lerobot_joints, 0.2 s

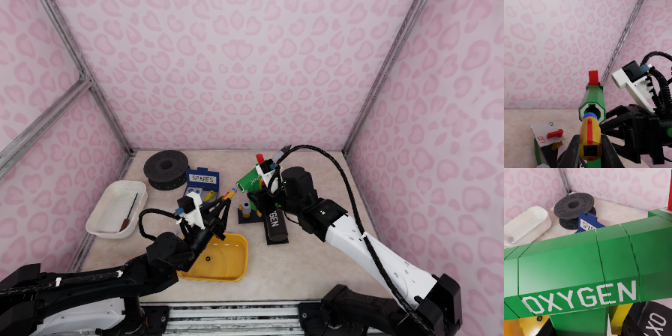R joints 34 67 57 -20 -11 6, 297 -67 261, 59 64 -50, 64 -74 -19, 45. L joints -63 65 26 53 -28 -16, 232 25 307, 81 -55 20, -58 -72 38, 19. Camera -105 -28 828, 66 -4 -75, -2 -100 3
{"right_j1.pos": 33.9, "right_j2.pos": 67.3, "right_j3.pos": 57.3, "right_j4.pos": -19.6, "right_j5.pos": -11.3, "right_j6.pos": 6.0, "right_grip.pos": 49, "left_j1.pos": -62.8, "left_j2.pos": 64.6, "left_j3.pos": 26.1, "left_j4.pos": 52.8, "left_j5.pos": -28.3, "left_j6.pos": -15.7, "left_grip.pos": 20}

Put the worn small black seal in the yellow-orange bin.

{"right_j1.pos": 33.9, "right_j2.pos": 67.4, "right_j3.pos": 57.4, "right_j4.pos": -20.0, "right_j5.pos": -11.5, "right_j6.pos": 6.0, "right_grip.pos": 0, "left_j1.pos": -62.8, "left_j2.pos": 64.6, "left_j3.pos": 26.1, "left_j4.pos": 52.1, "left_j5.pos": -28.2, "left_j6.pos": -15.8, "left_grip.pos": 0}
